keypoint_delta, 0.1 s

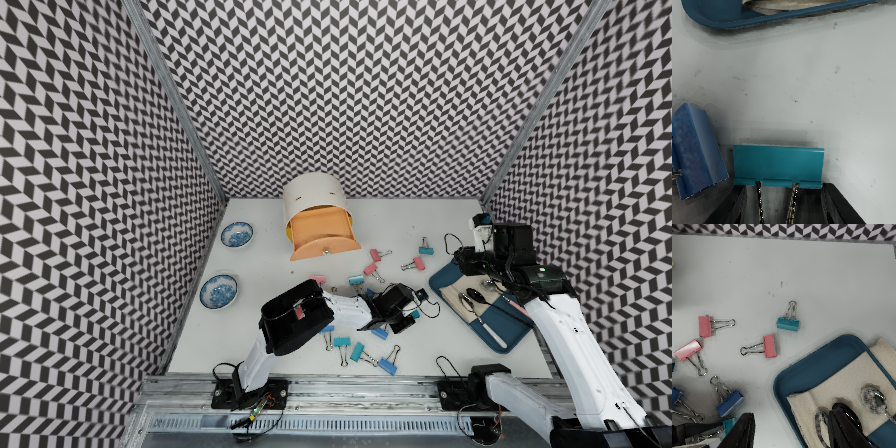R 346 628 398, -6 72 70, 100 0 9, 46. L 220 867 324, 62 74 26, 39 0 -92, 45. Camera 880, -1 78 63, 100 1 0

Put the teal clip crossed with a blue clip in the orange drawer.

R500500500496500500505500500 L487500498484502537516502461
